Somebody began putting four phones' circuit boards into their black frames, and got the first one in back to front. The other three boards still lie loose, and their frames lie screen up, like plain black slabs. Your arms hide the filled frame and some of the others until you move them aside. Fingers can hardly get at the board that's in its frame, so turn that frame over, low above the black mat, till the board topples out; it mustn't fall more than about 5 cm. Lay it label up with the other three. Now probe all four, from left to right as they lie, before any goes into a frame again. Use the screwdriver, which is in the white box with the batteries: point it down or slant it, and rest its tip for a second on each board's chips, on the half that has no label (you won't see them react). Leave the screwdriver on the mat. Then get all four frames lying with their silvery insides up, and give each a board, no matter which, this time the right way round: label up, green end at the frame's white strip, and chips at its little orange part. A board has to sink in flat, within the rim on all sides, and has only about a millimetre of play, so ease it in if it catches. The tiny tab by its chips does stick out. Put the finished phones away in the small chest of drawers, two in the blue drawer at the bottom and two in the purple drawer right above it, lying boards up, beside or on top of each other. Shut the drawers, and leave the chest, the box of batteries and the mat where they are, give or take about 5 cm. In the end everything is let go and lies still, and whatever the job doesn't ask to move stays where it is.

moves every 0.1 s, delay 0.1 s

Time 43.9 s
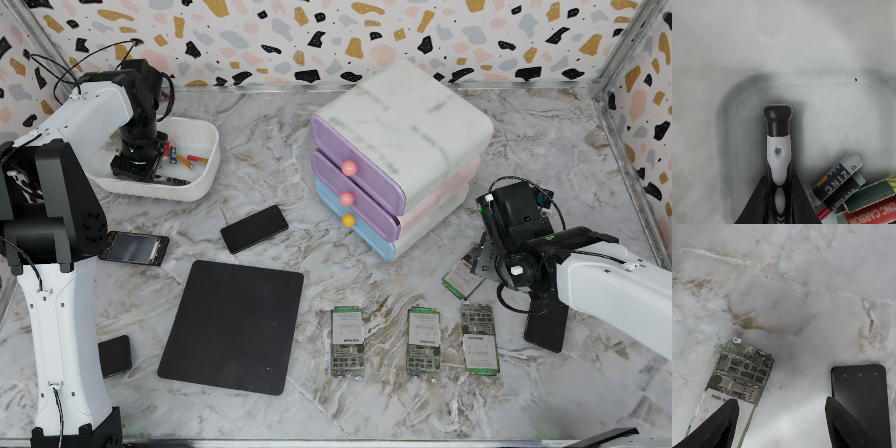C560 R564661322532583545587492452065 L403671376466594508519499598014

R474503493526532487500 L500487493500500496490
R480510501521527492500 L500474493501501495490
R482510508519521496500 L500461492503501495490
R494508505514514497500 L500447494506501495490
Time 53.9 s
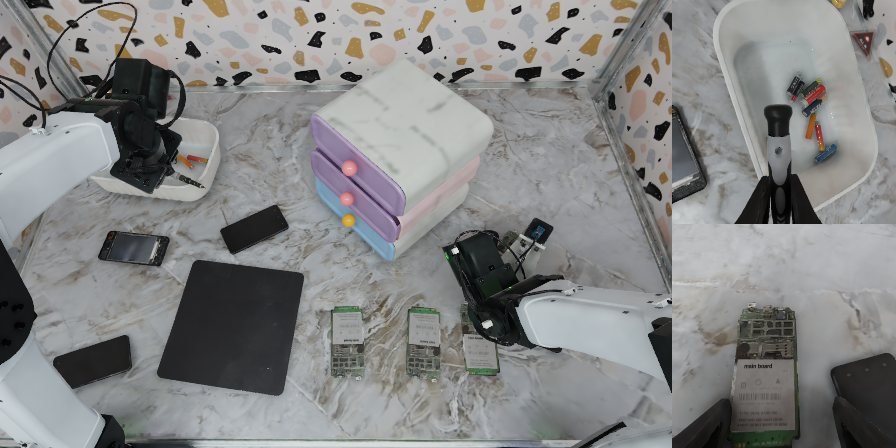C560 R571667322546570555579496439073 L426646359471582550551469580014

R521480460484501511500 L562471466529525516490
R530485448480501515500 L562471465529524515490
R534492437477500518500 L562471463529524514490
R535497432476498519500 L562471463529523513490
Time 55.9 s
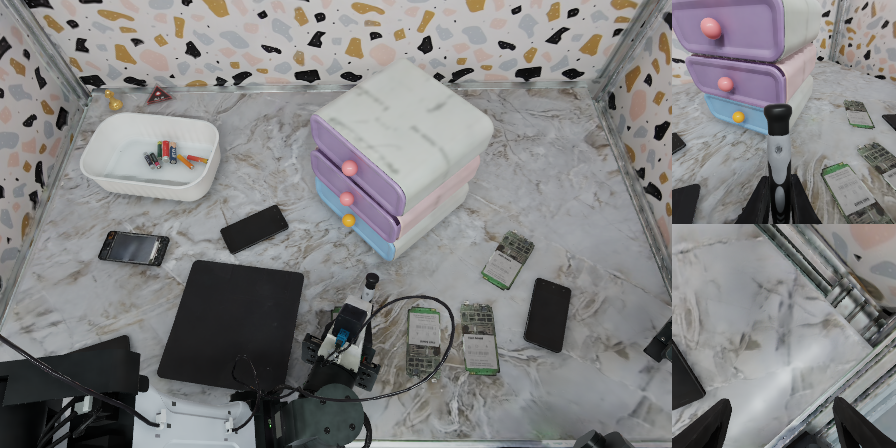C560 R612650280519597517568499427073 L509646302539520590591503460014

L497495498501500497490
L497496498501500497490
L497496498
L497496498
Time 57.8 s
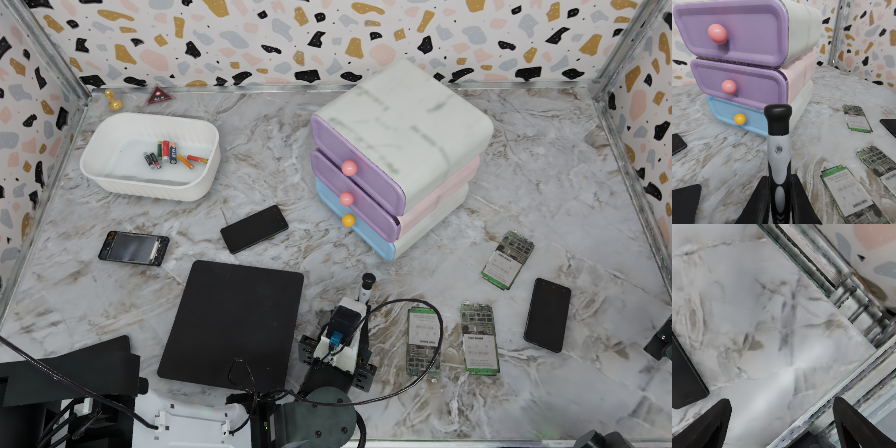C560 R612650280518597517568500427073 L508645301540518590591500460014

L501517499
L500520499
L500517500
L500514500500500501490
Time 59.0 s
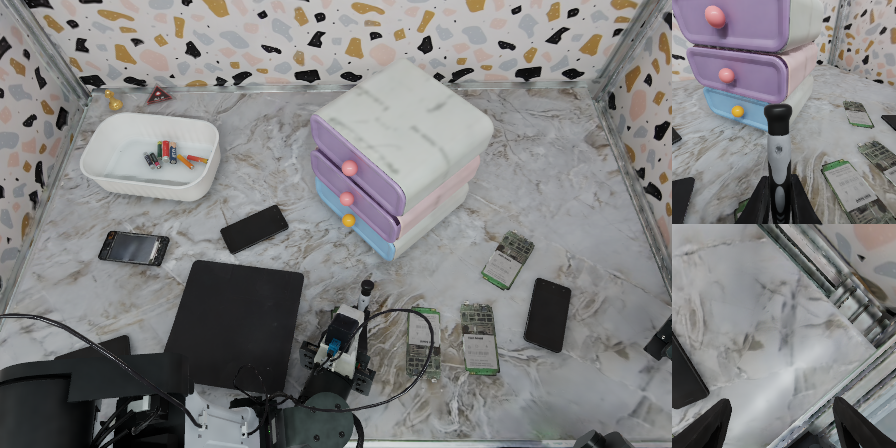C560 R612650280518597517568500427073 L508650301540516590592499460014

L500508499499500503490
L500508499499501503490
L500508499499501504490
L500507499499501504490
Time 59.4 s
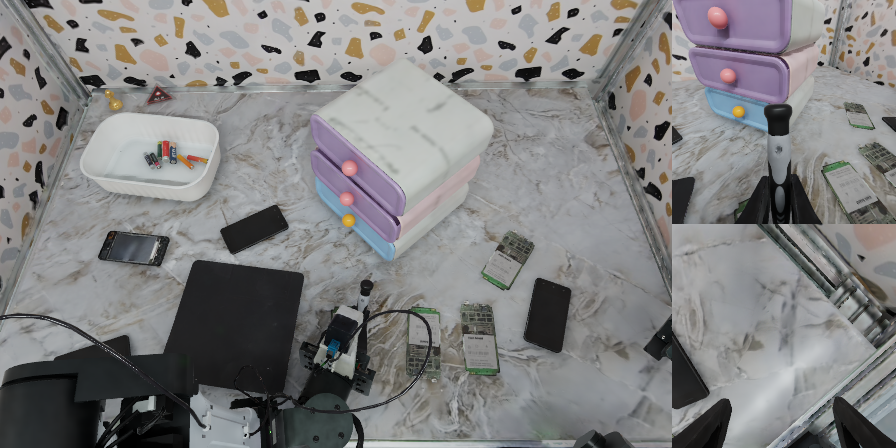C560 R612650280518597517568500427073 L508650301539515591592498460014

L500507499499501504490
L500507499499501503490
L499507499499501504490
L498507499499501506490
L498501499499501505490
L498494499499501505490
L498482500499501504490
L499471500
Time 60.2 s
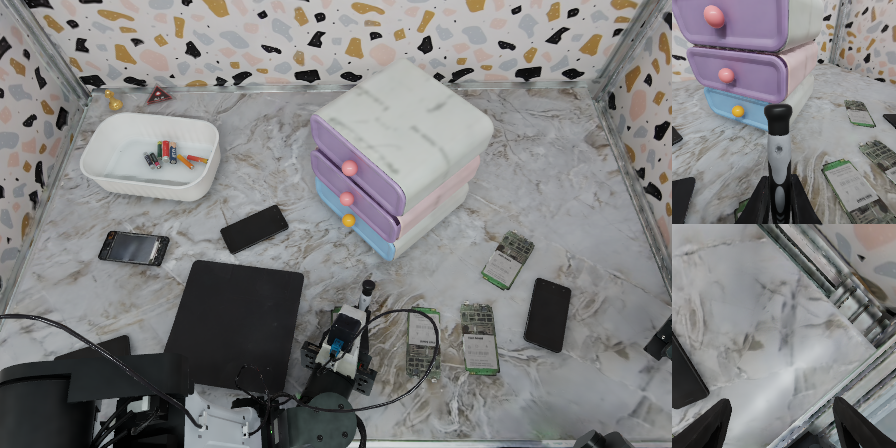C560 R612650280518597517568500427073 L508650300539519590591503459014

L514461496500510497490
L530451492500518490490
L549449485501530486490
L561449481503538484490
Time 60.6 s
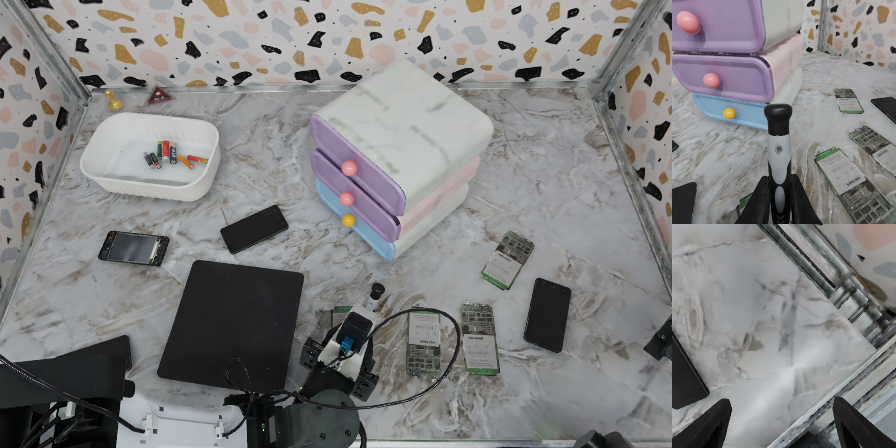C560 R612650280518597517568500427073 L513646297551525582584506446014

L565453480504543485490
L568453479505545484490
L566454481506543484490
L562454483507540483490
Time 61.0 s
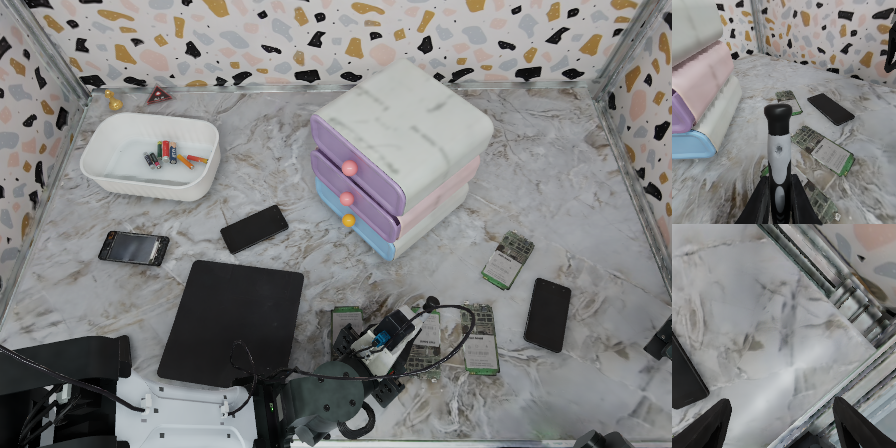C560 R612650280518597517568500427073 L528645293576527559561503421014

L549456489508531482490
L539458495509522481490
L524466500508513482490
L515471504508505483490
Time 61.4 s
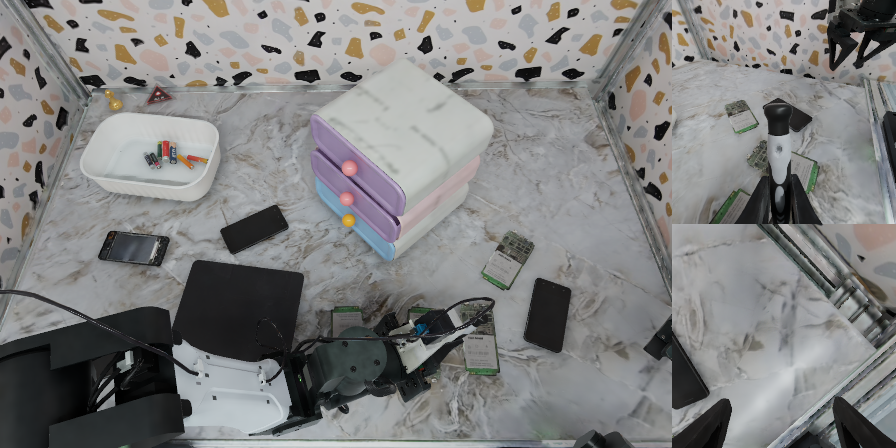C560 R612650280518597517568500427073 L541648290590526535536500407014

L509470506507501484490
L507468508507500485490
L506464508507500485490
L505464507506499486490
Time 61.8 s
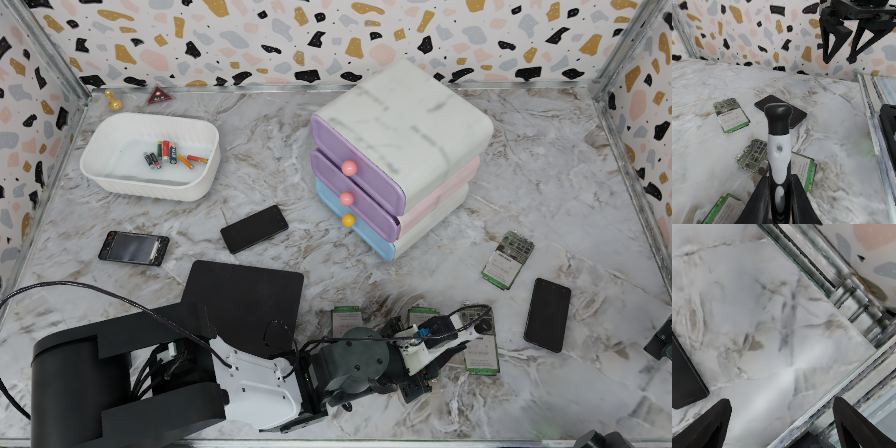C560 R612650280518597517568500427073 L543651290592525531532500405014

L505465507506499487490
L504465507506499488490
L504465507506499488490
L504465508506499488490
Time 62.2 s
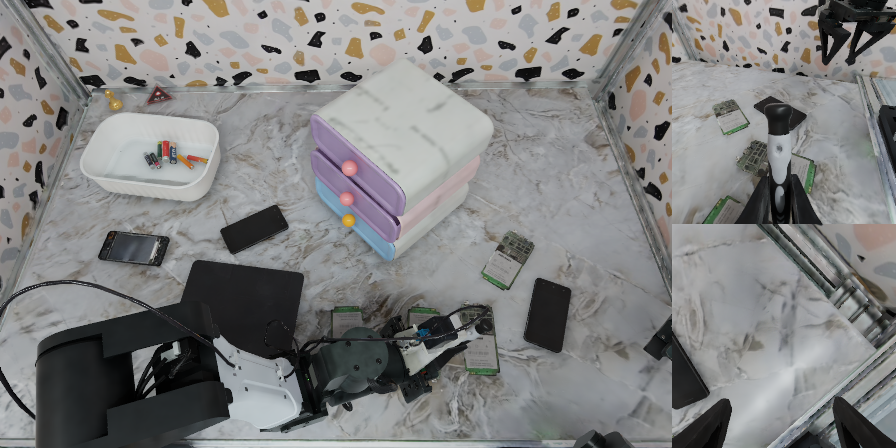C560 R612650280518597517568500427073 L543651290592524531532500405014

L504465507505499488490
L504467506504499488490
L505469503504499489490
L504474502503500491490
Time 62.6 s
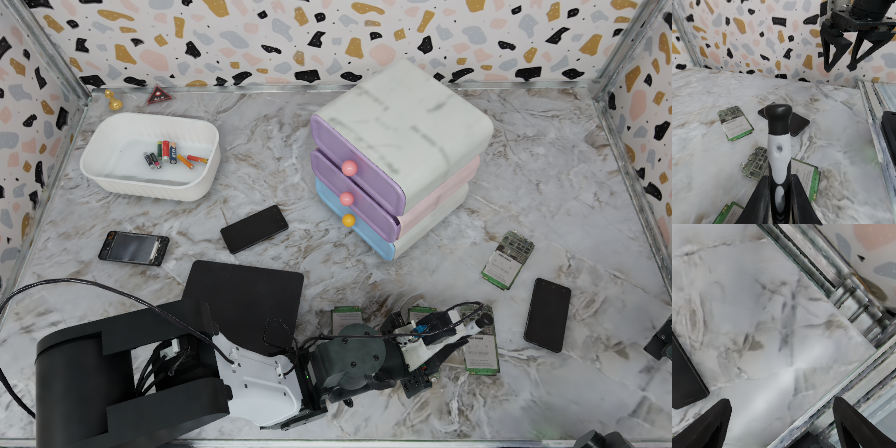C560 R612650280518597517568500427073 L543648291593519533533501406014

L502480501502500493490
L501487500501500496490
L500493500
hold
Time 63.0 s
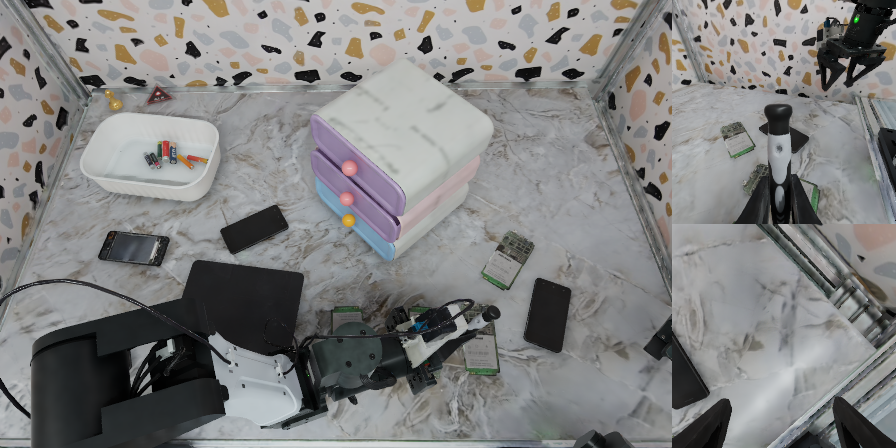C560 R612650280518597517568500427073 L544643292594513533533501406014

hold
L500503500
L500503500
L500502500
L500502500
L500502500
L500502500
L500502500
L500502500
hold
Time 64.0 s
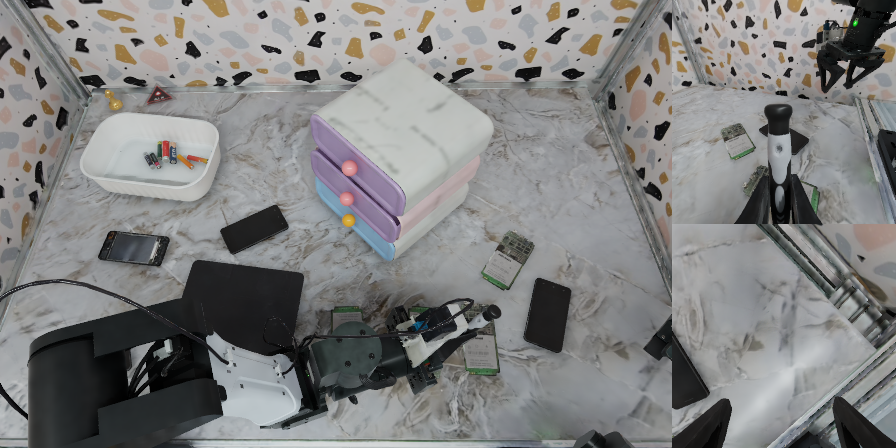C560 R612650280518597517568500427073 L544642292594513533533501406014

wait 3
L500501500
L501503500
L502506500
L503510501501500499490
L503515500
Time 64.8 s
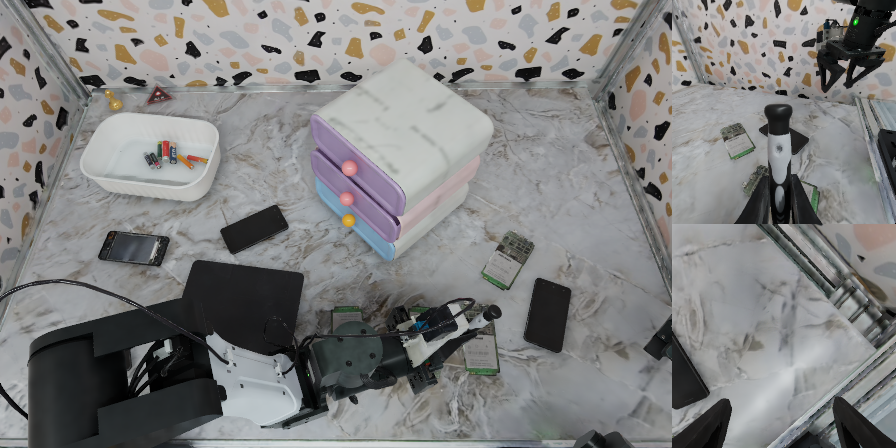C560 R612650280518597517568500427073 L545642292594512533533501406014

L504520499501500498490
L502523498
L502521498500500500490
L501516498
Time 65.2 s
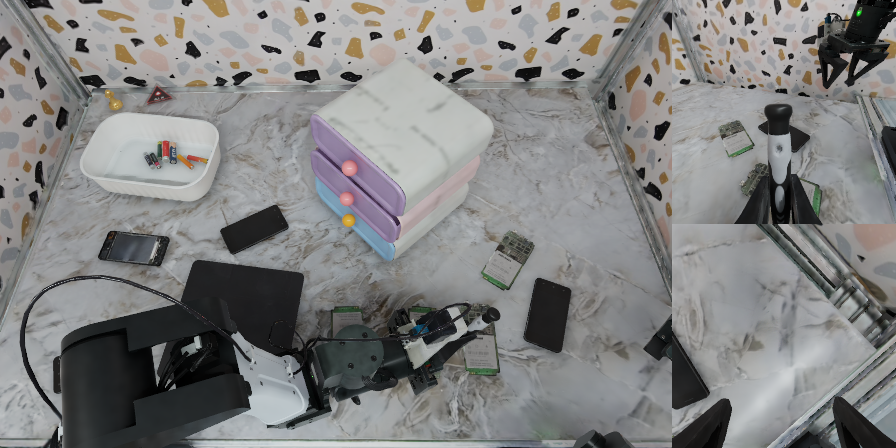C560 R612650280518597517568500427073 L545647292594512533533501406014

L501514498500500501490
L501512498
L500512497
L500512497
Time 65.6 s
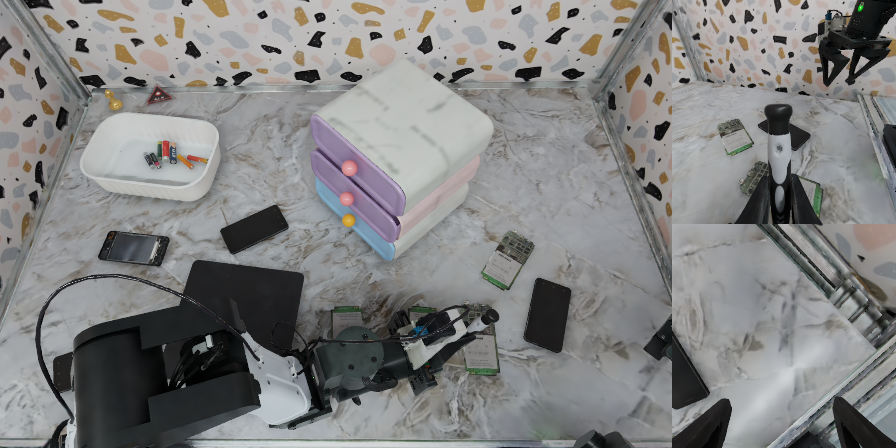C560 R612650280518597517568500427073 L545648292594511533533501406014

L500512497
L500512497
L500512497
L500511498
L499506499
L499506500
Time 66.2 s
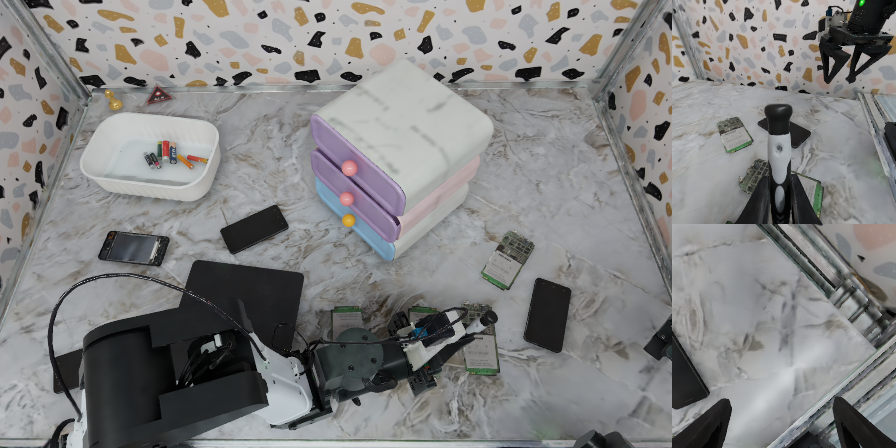C560 R612650280518597517568500427073 L545649292594511533533501406014

L499506499
L499506499
L499506499
L499506500
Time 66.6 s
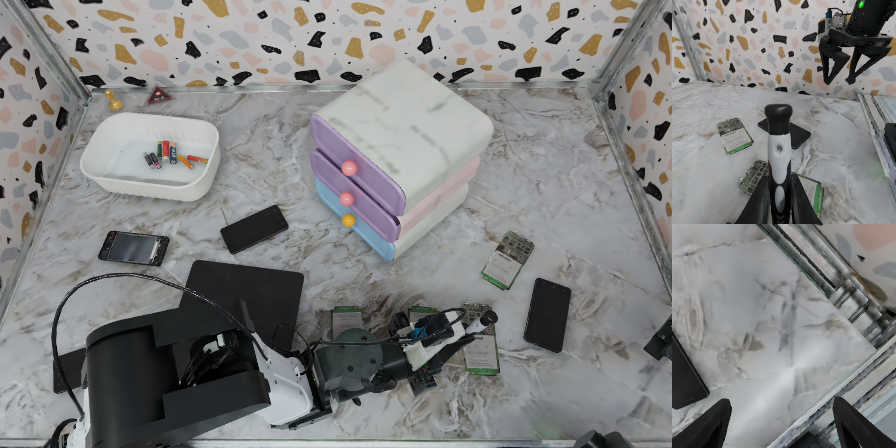C560 R612650280518597517568500427073 L546649292594511533533501406014

L499506500
L499506499
L499507499499500504490
L498503499498500504490
L498500499498500505490
L498485499499500503490
L498471499500500501490
L502461503500500500490
L505453507500499498490
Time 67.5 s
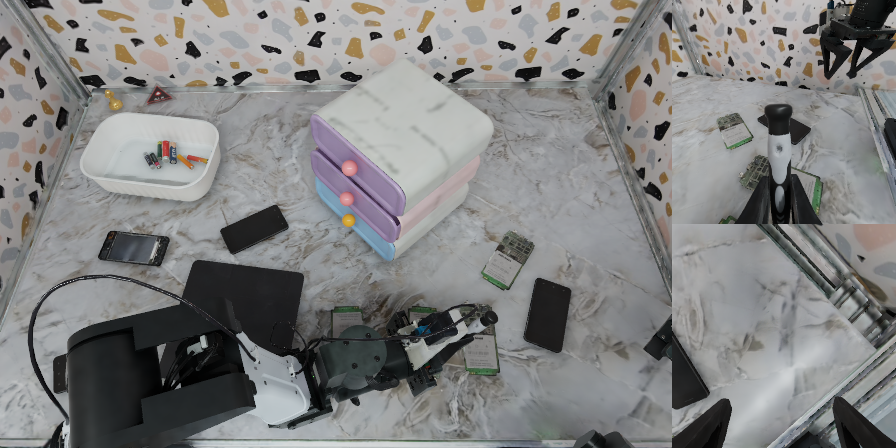C560 R612650280518597517568500427073 L545648292593517533533501406014

L520447518503498492490
L532443527505497486490
L541451535506497483490
L543466541506496483490
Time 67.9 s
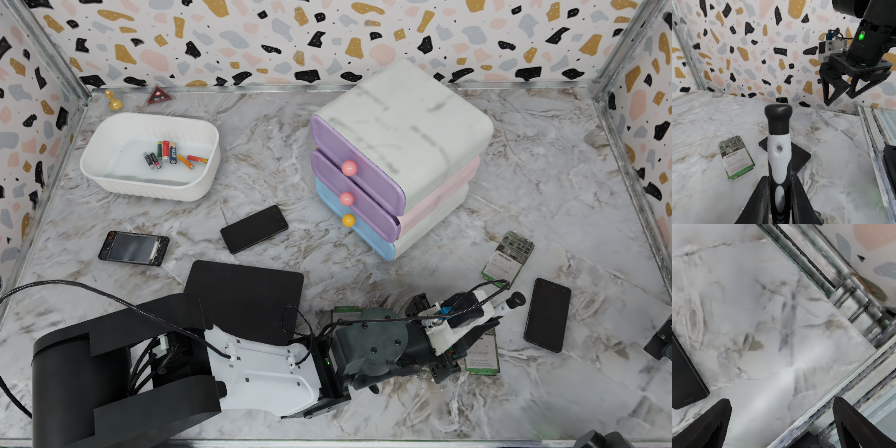C560 R612650281518597517568500427073 L555634297594508534534501406014

L533486535505496487490
L523492526504497488490
L510494514504499490490
L504493510504499490490
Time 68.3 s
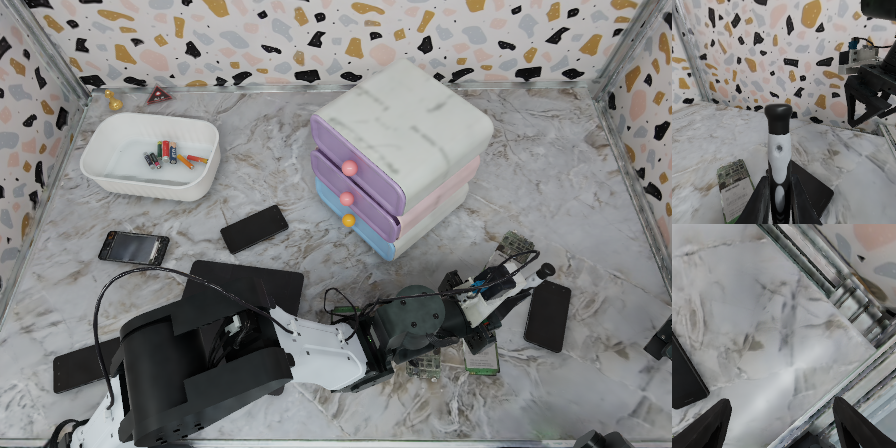C560 R612650281518597517568500427073 L564640305593504537537501407014

L500491508503499492490
L500488508503499493490
L500481507503499492490
L500477507503499492490
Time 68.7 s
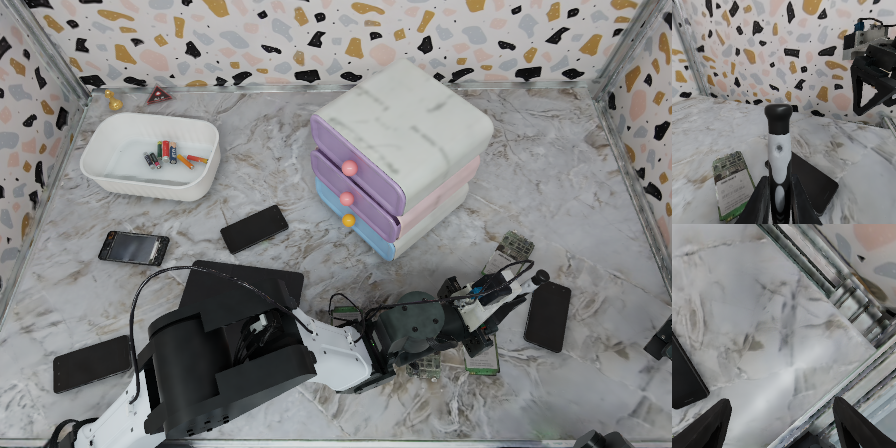C560 R612650281518597517568500427073 L565646305593505537537501407014

L500475508503499492490
L500475507503499492490
L500475507503499492490
L500475508503499492490
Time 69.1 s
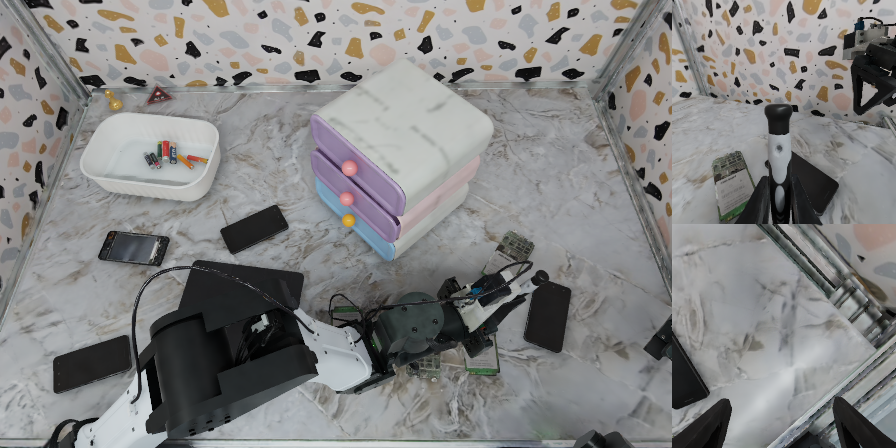C560 R612650281518597517568500427073 L565645305593504537537501407014

L500478507503500493490
L500483504502500495490
L500489501501500497490
L501494498
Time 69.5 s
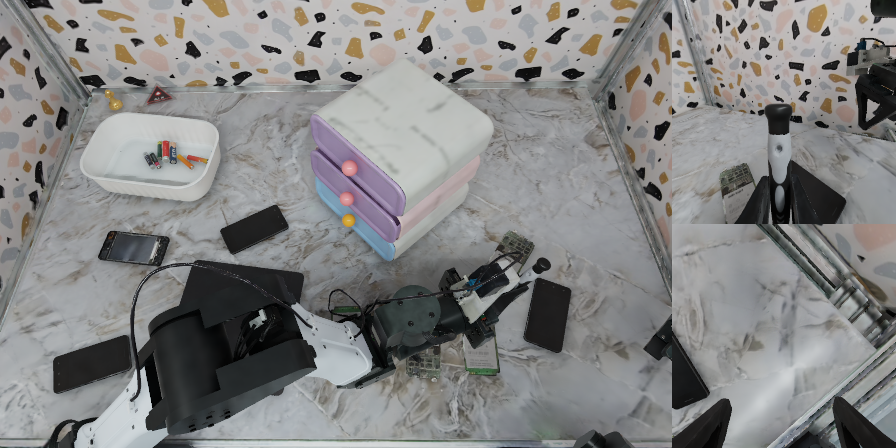C560 R612650281518597517568500427073 L564641308592498539539501408014

L501495498
L501496498
L501496498
L501496498
L500496498
L500497498
L500497499
L500497499
L500497500
L500498500
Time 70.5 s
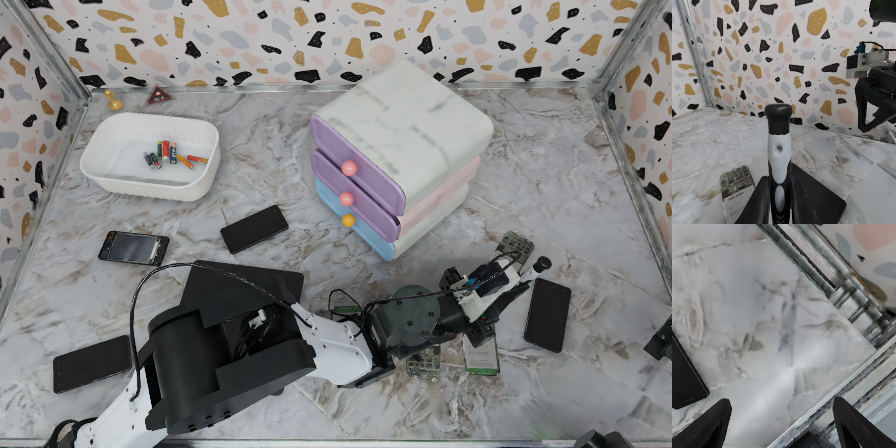C560 R612650281518597517568500427073 L564640308592497539539501408014

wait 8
L500503499
L501505497
L501509497500501499490
L501514498
L501518498501500499490
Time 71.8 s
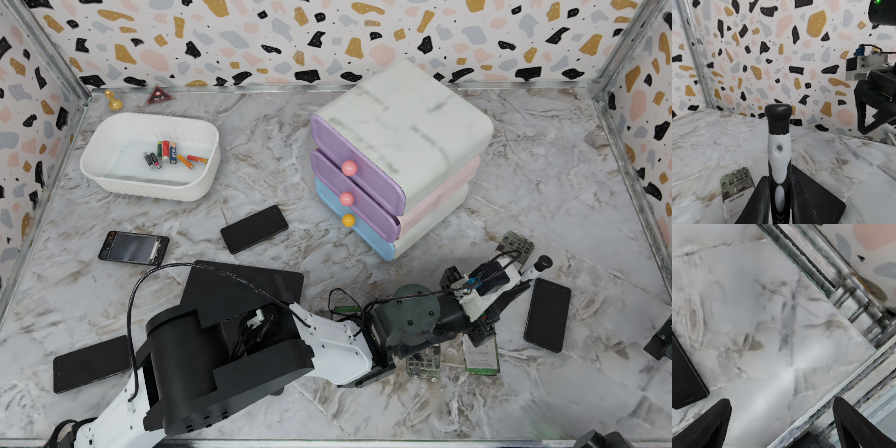C560 R612650281518597517568500427073 L564639308592496539539501408014

L501525498
L502531498
L501532498
L501527497
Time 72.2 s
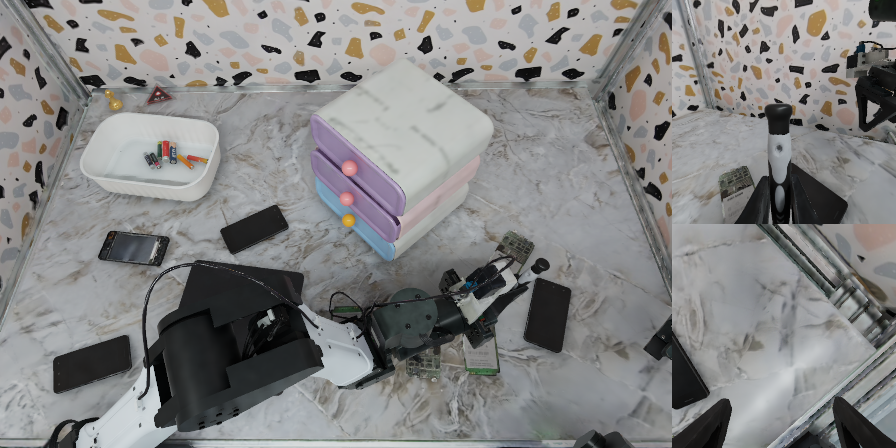C560 R612650281518597517568500427073 L565643308592496539539501408014

L501522497499500501490
L501517498
L501515498
L501515498
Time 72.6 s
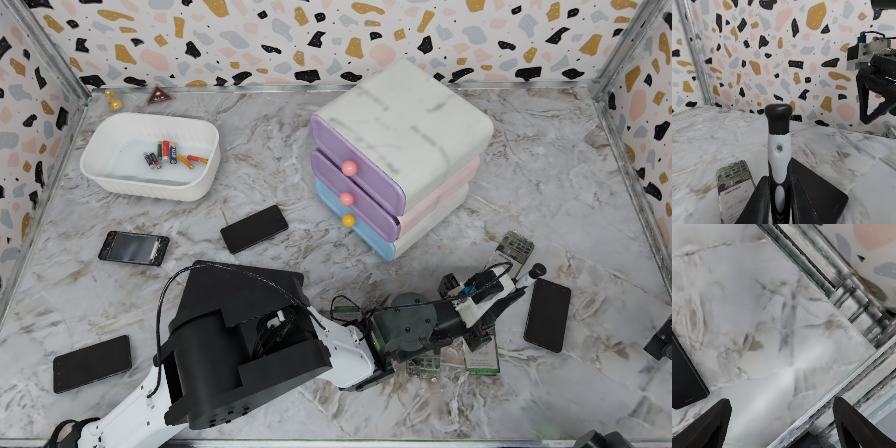C560 R612650281518597517568500427073 L565645308592496538538501408014

L500516498
L500516498
L500516498
L500515498
L500510499
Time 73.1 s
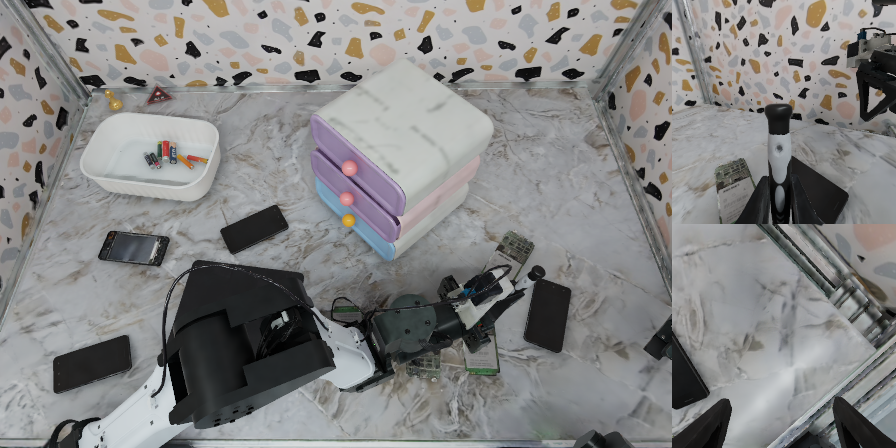C560 R612650281518597517568500427073 L565647307592496538538501408014

L500506499
L500506500
L500506500
L500506500
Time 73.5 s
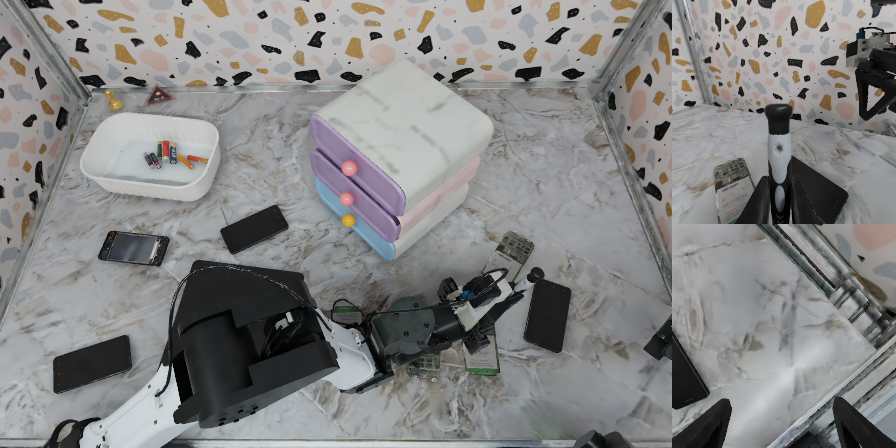C560 R612650281518597517568500427073 L565647307592495538538501408014

L500506500
L500506500
L500506500
L500506500499500503490
L500503500499500504490
L500499500498500505490
L499485500499500503490
L499472500500500502490
L498465501499499503490
L497458504499499503490
L502453515500495502490
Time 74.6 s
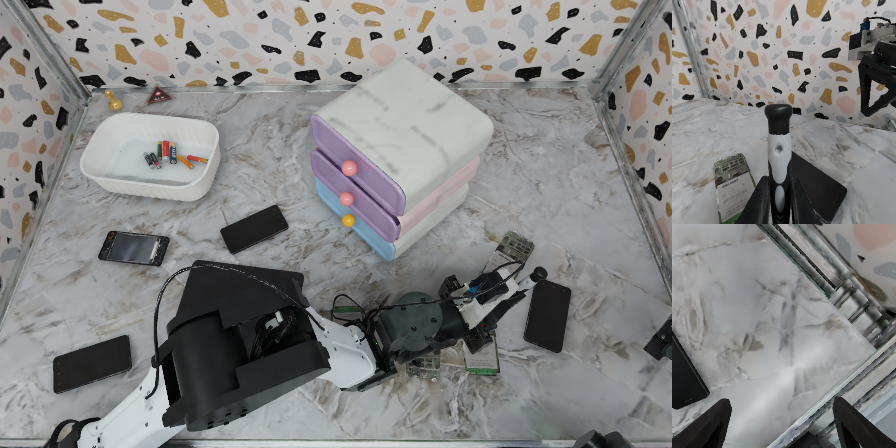C560 R612650281518597517568500427073 L566647307592502538538501408014

L507452525500493500490
L518458545501488500490
L524463559501484499490
L528469573501481499490
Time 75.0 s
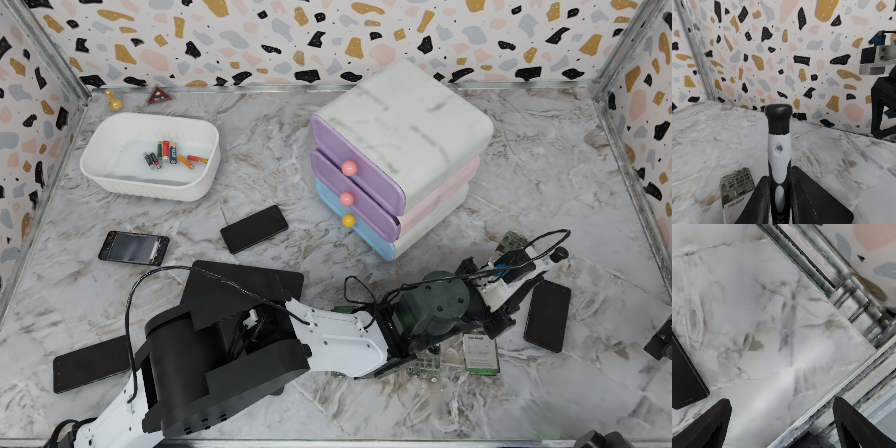C560 R612650281518597517568500427073 L573634315590503544544501410014

L528487579500480501490
L523497569500483501490
L519496558501485499490
L510497539502490497490
